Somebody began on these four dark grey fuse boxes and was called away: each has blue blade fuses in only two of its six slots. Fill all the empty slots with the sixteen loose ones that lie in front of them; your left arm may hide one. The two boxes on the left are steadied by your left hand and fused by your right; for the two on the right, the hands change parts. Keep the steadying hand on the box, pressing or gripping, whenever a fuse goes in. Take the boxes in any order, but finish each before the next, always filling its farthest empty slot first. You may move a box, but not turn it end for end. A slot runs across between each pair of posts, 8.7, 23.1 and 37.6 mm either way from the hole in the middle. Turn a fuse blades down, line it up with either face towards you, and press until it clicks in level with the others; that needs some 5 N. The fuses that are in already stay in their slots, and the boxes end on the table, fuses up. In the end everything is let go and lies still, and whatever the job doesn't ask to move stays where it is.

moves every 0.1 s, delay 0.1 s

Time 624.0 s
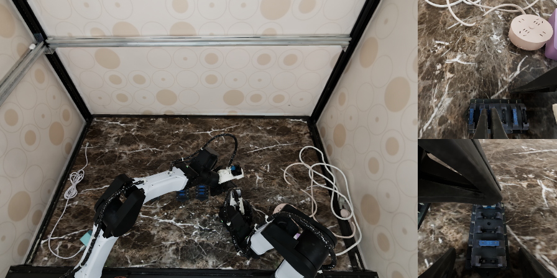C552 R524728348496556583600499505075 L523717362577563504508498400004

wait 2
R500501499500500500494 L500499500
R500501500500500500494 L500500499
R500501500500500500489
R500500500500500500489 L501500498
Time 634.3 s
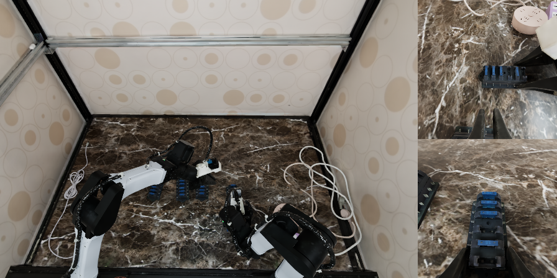C552 R524728348495556583600500506047 L503712366578563505509498400010

L503491500504503496500
L503491500504503497500
L503491501504502497500
L503492502503501497500
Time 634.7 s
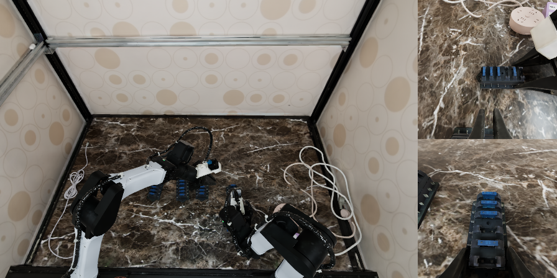C552 R524728348495556583600500506047 L503712365578562504507499400010

L502494502502501498500
L502497502
hold
hold
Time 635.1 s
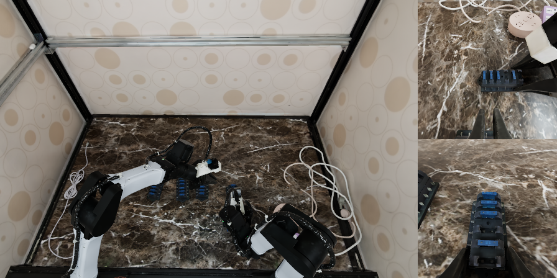C552 R524728348495556583600500506047 L504710365580560505505501400010

hold
R500500500500500500519 L500500501500499500506
R500500500500500500519 L501500501500499500506
R500500500500500500512
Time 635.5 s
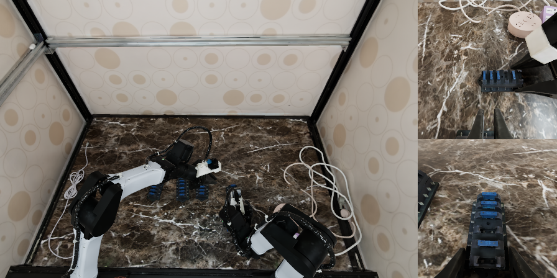C552 R524728348495556583600500506058 L504710365580560505505501400013

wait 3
R500498497
R500496495 L499500501
R501491490 L498499500497498499500
R501489486 L498498499495498499500
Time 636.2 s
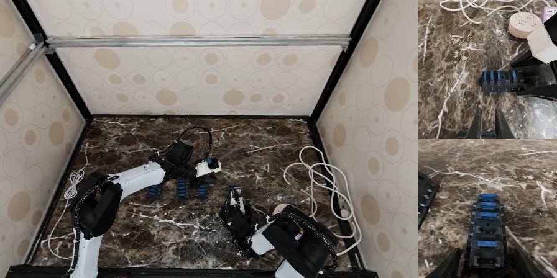C552 R524727348495555583600500506064 L504710366580560505506501400015

R502489482 L497496497492497498500
R506492479497501497500 L497495495490497497500
R508494478493497490500 L496493493488496496500
R508494478490493484500 L494491493487496496500
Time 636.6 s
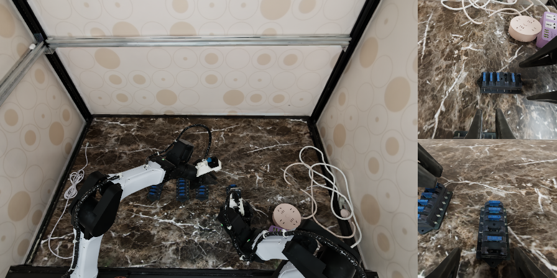C552 R522720345493553585600502508064 L504709365581559504509495400015

R506494479483482471500 L493491493487496496500
R502495480478473461500 L493491493487496496500
R501502476471462453500 L493493491486497496500
R502510471466454450500 L492494490485497496500
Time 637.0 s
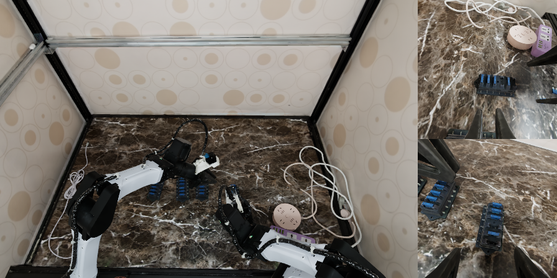C552 R521712342492561579596483523064 L504707365583556502513485402015

R505517467463449451500 L493494490485497496500
R504521464461445454500 L492493491485497496500
R503527462460442460500 L493493491486497496500
R502529461459440466500 L493493491486497496500
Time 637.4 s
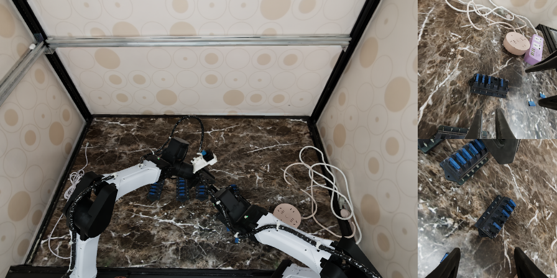C552 R520710340494583555563460567064 L502705363584554499516473405015

R502531461460442475500 L493493490486497497500
R500530462461444482500 L493492491486497497500
R500529465467453489500 L493492491486497496500
R499526469473462494500 L492493491485498496500
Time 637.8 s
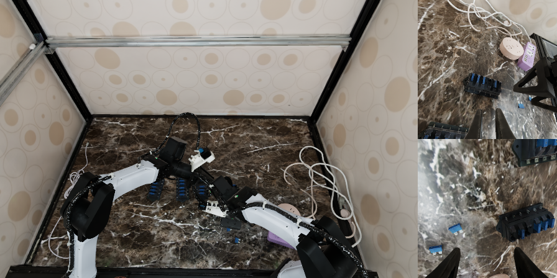C552 R519716336499597523512477597064 L501703362586551497519462410015

R500522474481475498500 L492494491485498497500
R501519479486484499500 L493494491486498497500
R501517483489491500500 L494494491487498497500
R503519484491495499500 L494494490488499498500
